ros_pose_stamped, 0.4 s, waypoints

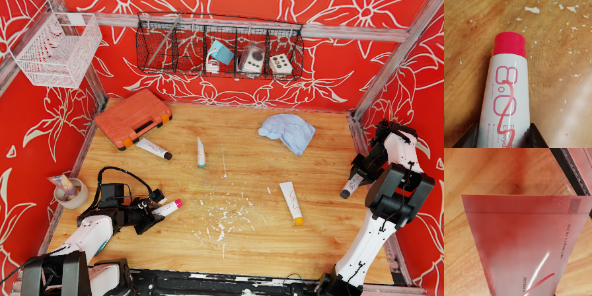R 370 -457 57, -14 13 -98, -65 -76 -1, 33. L 218 231 25, 38 -57 -72, -82 -57 1, 40. Camera -85 25 883, 56 1 -83, 5 -100 3
right_pose: {position: {x: 0.3696, y: -0.4568, z: 0.0567}, orientation: {x: -0.934, y: 0.343, z: 0.090, w: 0.038}}
right_gripper: {position: 0.0335}
left_pose: {position: {x: 0.2180, y: 0.2307, z: 0.0247}, orientation: {x: 0.824, y: -0.429, z: 0.326, w: 0.178}}
left_gripper: {position: 0.0398}

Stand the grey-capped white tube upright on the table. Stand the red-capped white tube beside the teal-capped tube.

right_pose: {position: {x: 0.3757, y: -0.4520, z: 0.0802}, orientation: {x: -0.940, y: 0.333, z: 0.053, w: 0.044}}
right_gripper: {position: 0.0049}
left_pose: {position: {x: 0.2181, y: 0.2298, z: 0.0279}, orientation: {x: 0.824, y: -0.426, z: 0.329, w: 0.176}}
left_gripper: {position: 0.0047}
